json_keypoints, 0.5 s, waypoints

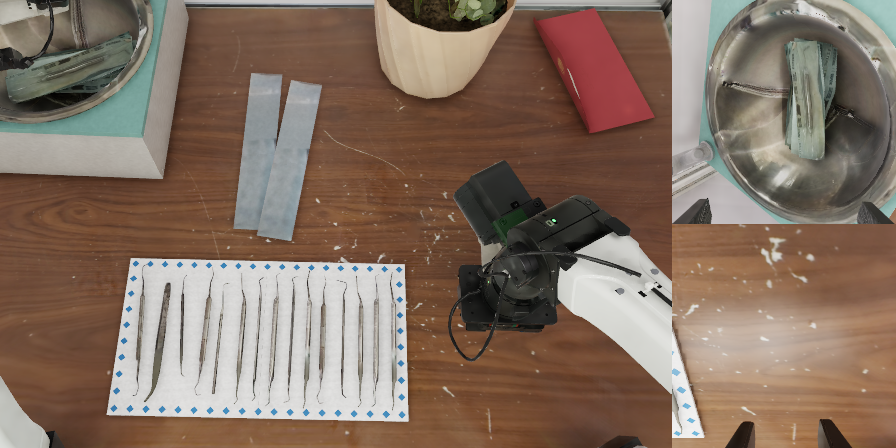R 205 -198 88, -1 1 -100, -3 -100 -1, 36. L 500 365 265, 55 -8 -83, -83 -20 -53, 78. Camera -2 -1 850, 40 -1 -92, -1 -100 1
{"right": {"points": [206.0, -199.0, 207.7, 205.6, -170.5, 87.8, 204.1, -226.1, 87.5]}, "left": {"points": [433.7, 374.2, 364.9, 459.3, 355.1, 239.2, 540.4, 374.6, 291.2]}}

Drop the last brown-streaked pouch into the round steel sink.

{"right": {"points": [206.1, -199.0, 208.0, 205.7, -170.7, 88.1, 204.2, -226.3, 87.9]}, "left": {"points": [430.8, 373.0, 367.2, 457.5, 354.2, 241.7, 538.1, 373.5, 294.4]}}
